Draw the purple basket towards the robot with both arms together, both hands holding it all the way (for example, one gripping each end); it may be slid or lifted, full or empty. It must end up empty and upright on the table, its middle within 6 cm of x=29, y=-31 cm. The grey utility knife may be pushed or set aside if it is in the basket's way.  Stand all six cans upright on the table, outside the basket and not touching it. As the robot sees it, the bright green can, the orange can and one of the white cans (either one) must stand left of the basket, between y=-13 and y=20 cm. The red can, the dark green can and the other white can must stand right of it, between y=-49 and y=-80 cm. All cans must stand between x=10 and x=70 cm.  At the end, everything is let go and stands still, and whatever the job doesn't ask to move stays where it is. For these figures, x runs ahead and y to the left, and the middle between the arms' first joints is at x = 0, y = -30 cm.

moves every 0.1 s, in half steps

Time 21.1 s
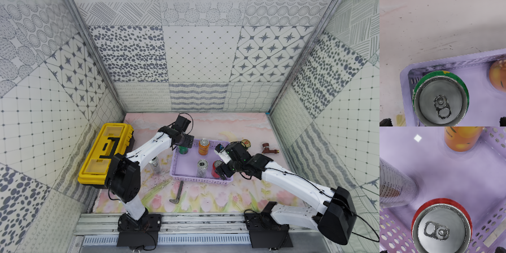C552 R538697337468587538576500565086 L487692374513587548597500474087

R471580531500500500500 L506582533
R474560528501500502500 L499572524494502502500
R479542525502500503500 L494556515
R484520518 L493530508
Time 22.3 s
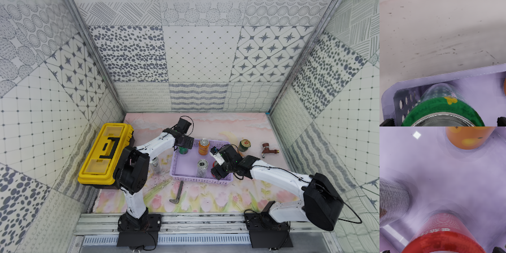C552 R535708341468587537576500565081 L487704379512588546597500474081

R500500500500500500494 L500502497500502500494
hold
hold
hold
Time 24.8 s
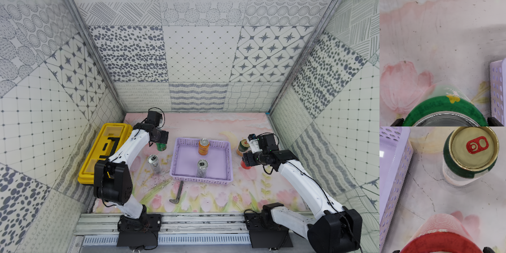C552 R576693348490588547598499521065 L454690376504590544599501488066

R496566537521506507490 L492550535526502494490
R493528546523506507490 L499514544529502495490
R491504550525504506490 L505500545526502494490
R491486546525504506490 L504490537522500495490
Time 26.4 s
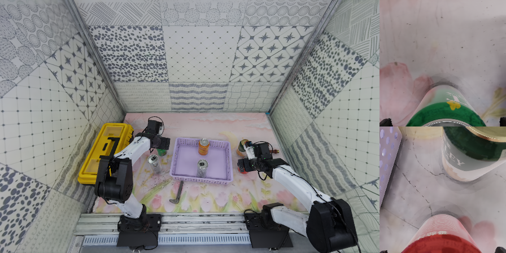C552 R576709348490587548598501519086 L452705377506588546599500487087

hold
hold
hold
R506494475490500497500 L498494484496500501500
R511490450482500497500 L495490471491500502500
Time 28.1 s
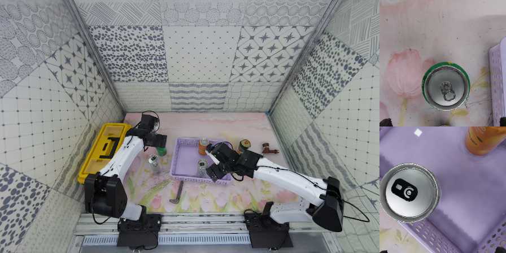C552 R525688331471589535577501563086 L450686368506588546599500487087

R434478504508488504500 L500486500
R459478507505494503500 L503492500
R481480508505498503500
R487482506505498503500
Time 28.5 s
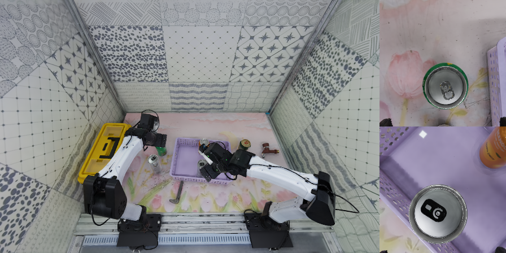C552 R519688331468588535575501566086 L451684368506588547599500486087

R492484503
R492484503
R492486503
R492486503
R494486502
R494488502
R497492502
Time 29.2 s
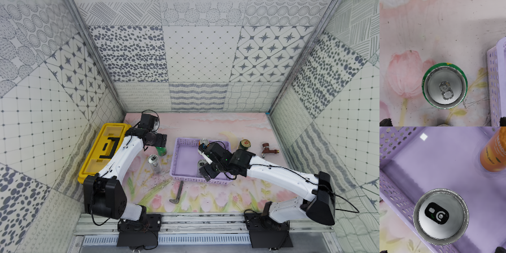C552 R518686332467587536575501566086 L451684368506588547599500487087

R500496503
R501498502
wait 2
R492504506502500503500
R481506515505500506500
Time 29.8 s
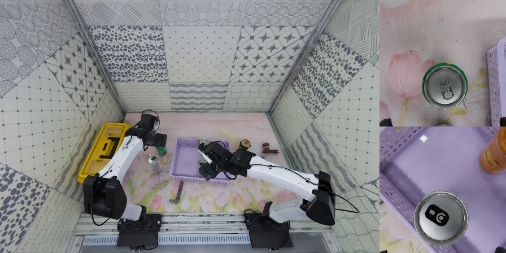C552 R518686332466587537575501566086 L451684368506588547599500487087

R475530523504500505500
R471556528
R477582529499500496500
R484596525497500492500
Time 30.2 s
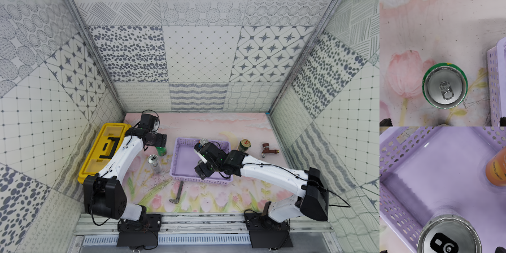C552 R513692336465586538574501567086 L451684368506588547599500487087

R492578519495500494500
R497558515
R500536510
R504526505
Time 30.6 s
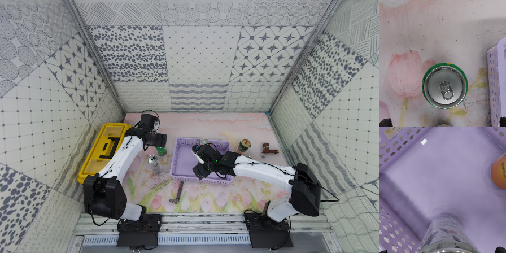C552 R511698338466586538574500567086 L451684368506588547599500487087

R507524499495500497493
R510526497493500495493
R512526496493500495500
R512524496493500495500
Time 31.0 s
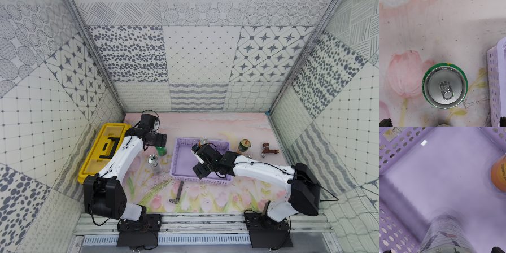C552 R511698339466586538574500567080 L451684368506588547599500487087

R511522494495500497500
R506518495
R503510495497500500492
R499502498498500501492
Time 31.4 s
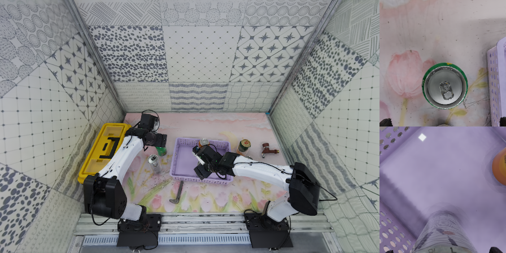C552 R512701338468587536574500567075 L451685368506588547599500487087

R498498501500500500495
R498498501
hold
hold
R498498501500500500460
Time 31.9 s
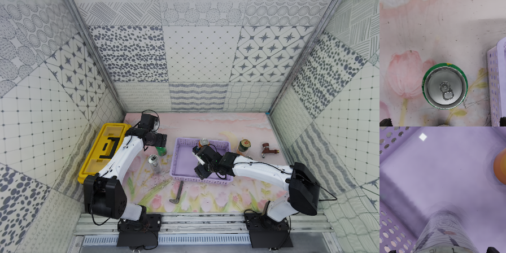C552 R512701338468587536574500567064 L451685368506588547599500487087

R498498501500500500460
R498498501500500500460
R499498498500500500460
R499498498500500500460
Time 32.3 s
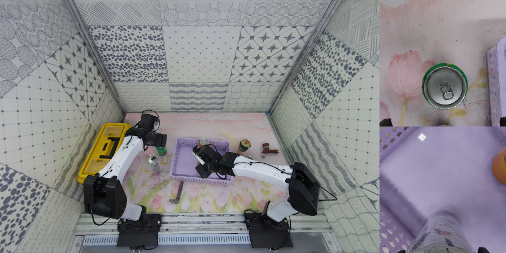C552 R512701338468587536574499567057 L451685368506588547599500487087

hold
R501464502502502503490
R502428503504504505490
R502380503505506506490
R496336508509510511490
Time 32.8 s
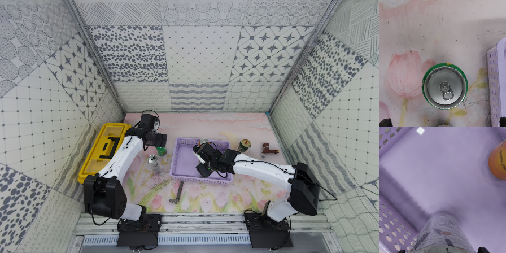C552 R514698337471590534574498567057 L451685368506588547599500487087

R496314527512514518490
R504316540515516519490
R547364572513522513490 L510498503502494499500
R587412602511526507490 L522496505504490499500
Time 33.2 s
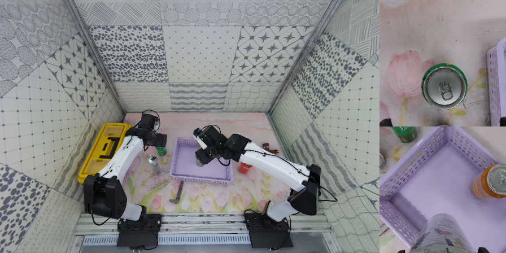C552 R513672346466585541579502561057 L452685369506588547599500487087

R618456629507530502490 L568496505509492498500
R623472635507526499490 L602496503512494498500
R609470633510520503490 L639498501513498497500
R600464635512518506490 L652498502515498496500
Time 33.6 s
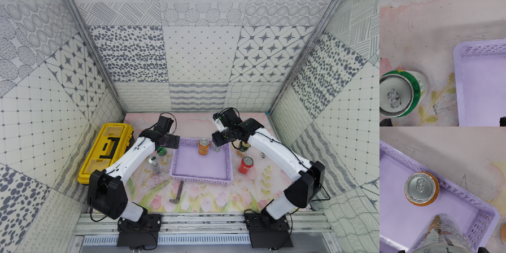C552 R536673368479587545590500543057 L471685367509586551598500483087

R597462635512516506490 L657496508519496495500
R599460634512516506490 L658494512521496494500
R599456641517518505490 L653508509521496494500
R599452646519520505490 L647524508517498496500
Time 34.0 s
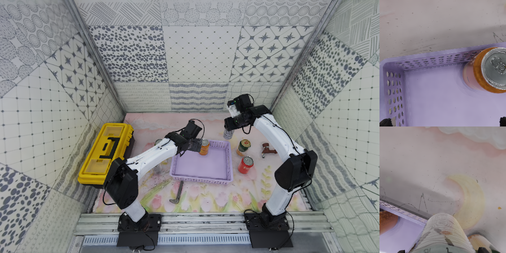C552 R555673390486587547596500529057 L500687366514582556597500476087

R593468651525522506490 L613536504513496497500
R587484651529524508490 L588538504510496500500
R559538606522518505490 L545522508509494498500
R532576572517514505490 L523506513509492498500
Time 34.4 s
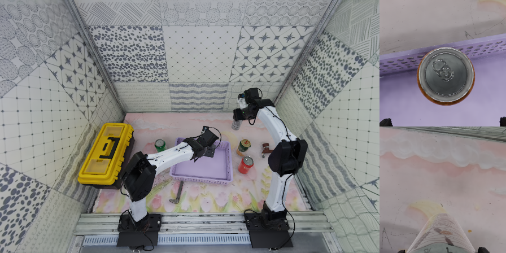C552 R571681408493586551599499515057 L515694365515580558596501474087

R508582539514508504490 L506494513506492498500
R494576525512502503490 L500494510504494499500
R492538529518502503490 L498498507
R492508535521502504490 L495502504
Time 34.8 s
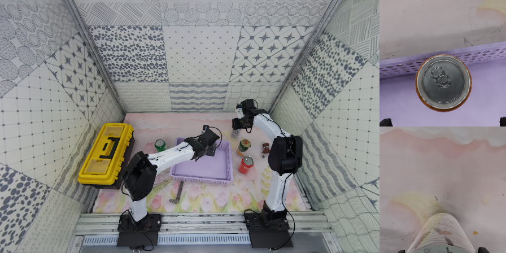C552 R573698407494589545599500514057 L516693366515579559597500475087

R492486535521502504490 L495502504
R492482529518502503490 L495502504
R496500514510502503490 L497502502
R497518500500502500490
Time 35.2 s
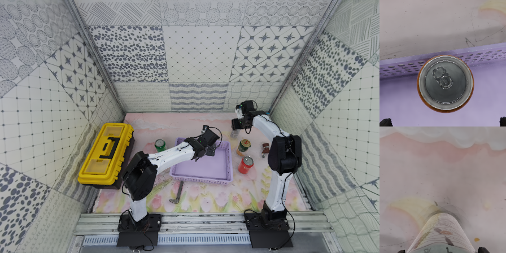C552 R573701408494588547599499514057 L516693366514579560597501476087

R496512501501502502531
R497500505504502502531
R497500505504502502527
R496502501
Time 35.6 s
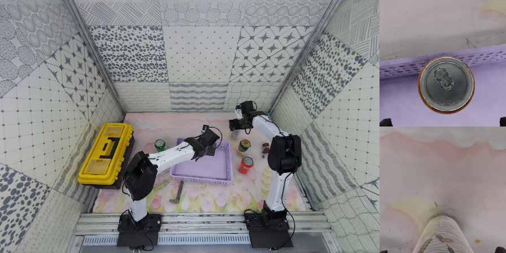C552 R573701408494588548599499514086 L515693367513579560597501477087

R497504500
R496504498
R498504497
R498504497
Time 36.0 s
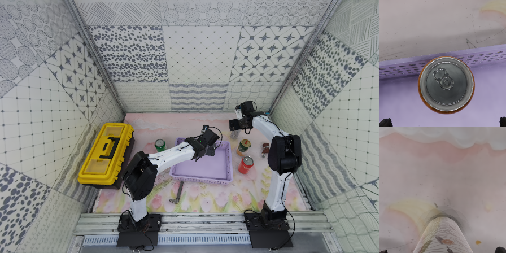C552 R573702408494588548599500514086 L515693367513579560597501477087

hold
hold
hold
hold
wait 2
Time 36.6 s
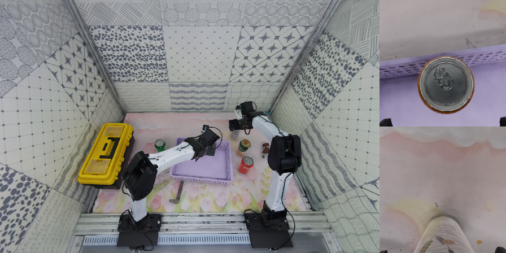C552 R572702408493587548599500513086 L516693367513579560597501477087

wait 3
R503490485496500498500 L507510512503502498500
R505484471492500499500 L516518526505502493500
R507452451492500499500 L519548546505502496500
R509416434492500499500 L516576562502502499500
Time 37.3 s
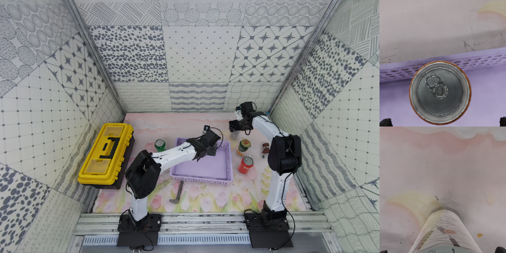C552 R573701405494589545599500513086 L518698369514578561597501476087

R510376438500500500500 L511576558498502501500
R509354450506500501500 L505556555
R505374468508500501500 L507516538503502495500
R504404479506500501500 L511492527507502492500
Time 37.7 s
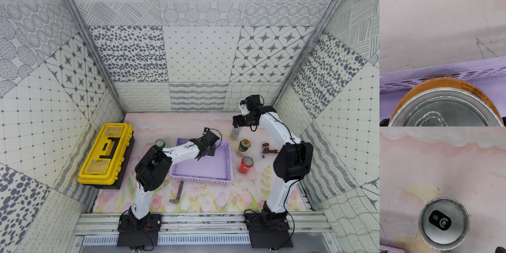C552 R573683400493587548599500513086 L518709375511580559597503477087

R502450480 L508486519505502493495
R503474485 L504490515503502495495
R503482488 L502496512
R502480493 L500498510
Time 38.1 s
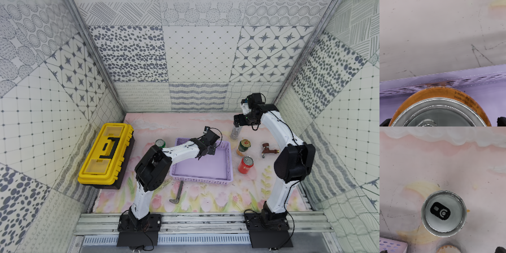C552 R574681398493588547599500513086 L519707376513579560597502477082

R500478497 L499498508
R500478497 L498500507
R502480499 L497502502500502500494
R500488497 L500502500500502500494
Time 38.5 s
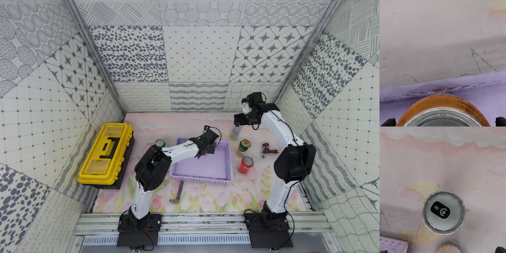C552 R574679398493588547599500513086 L519707377514579560597501476078

R500490497
R500490500 L498504497
R500492500 L498504497
R500492500 L498504497
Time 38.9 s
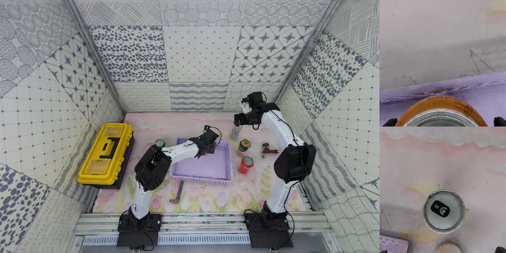C552 R574679398493588547599500513086 L519707377515578560597501476077

R500496500 L496504495498498501460
L496504495498498501460
L499504496498500501460
L499504496498500501460
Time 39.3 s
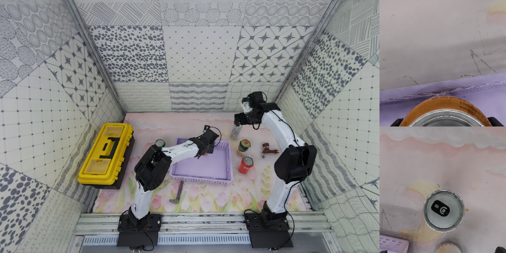C552 R574678398493588548599500513086 L519707377514578561597501476065

L498504497498500501460
L497460500503498498490
L497416502509496495490
L493374495508496497490
L488334489508496497490
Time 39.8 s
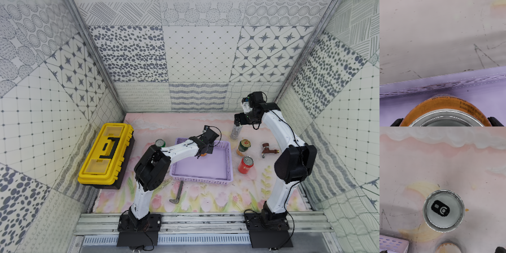C552 R574678398493588548599500513086 L517705376511581557597504476065

L495280507516496488490
L506242521525498477490
L474266538528498478490
L433314548525498480490
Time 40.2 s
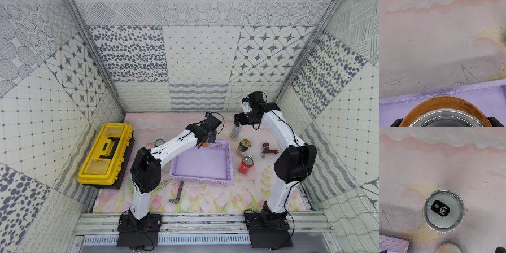C552 R574678398493588548599500513086 L518680378516577561597499476065

L380382558517498489490
L345420578515496496490
L339434587517496496490
L351432588522500495490
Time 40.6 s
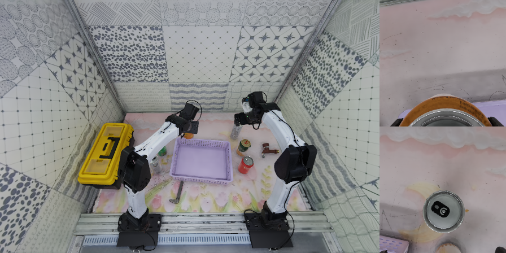C552 R574678398493587548599500513086 L491678390510580559599501483065

L368432595528504490490
L377432603535506490490
L386462601537504491490
L392492599536502494490
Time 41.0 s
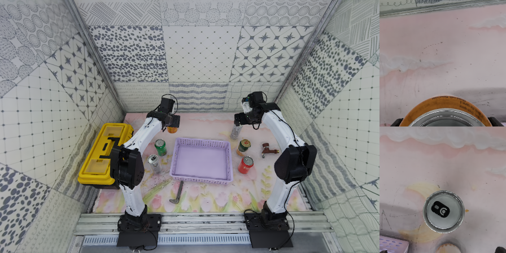C552 R574678398493587548599500513086 L467681401507578562599500488065

L421536581529502495490
L446564571525504496490
L478564556522506495490
L496546547523506497490
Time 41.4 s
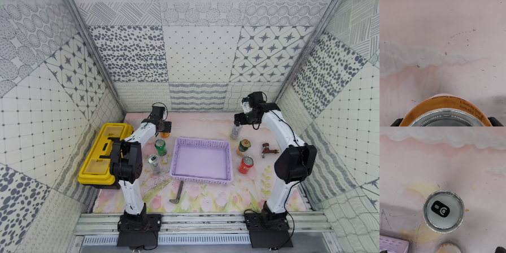C552 R574678398493588548599500513086 L455701404506581558599501490065

L509504547527506496490
L509472549532504495490
L507456548530504496490
L506470536520502497490
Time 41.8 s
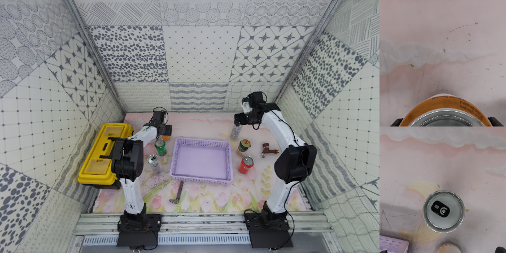C552 R574678398493588548599500513086 L456707405507580560599500488065

L503490520512502498490
L500504510504502499490
L502504509504502499523
L501504507502502499523
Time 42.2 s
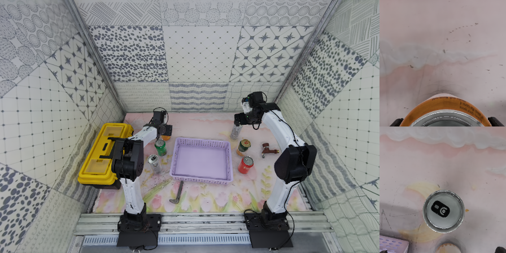C552 R574678398493588548599500513086 L456707406507579561599500488076

L501502507502502499520
L501502507
L501500507
L501498507
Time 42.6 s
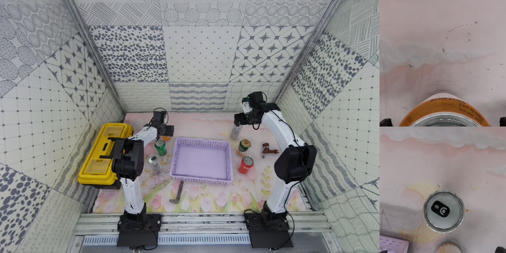C552 R574678398493588548599500513086 L456708406507579560599500488087

L501498507
L499496508
L499494508
L499494506
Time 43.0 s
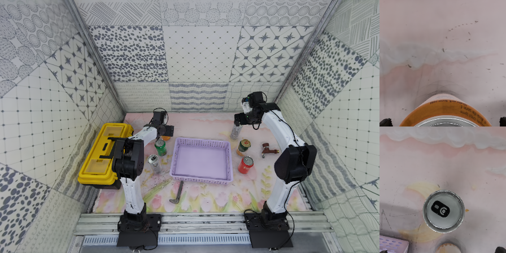C552 R574678398493588548599500513086 L456709406508580560599500487087

L499492506
L501492504
L501492504
L501494504
L501494504
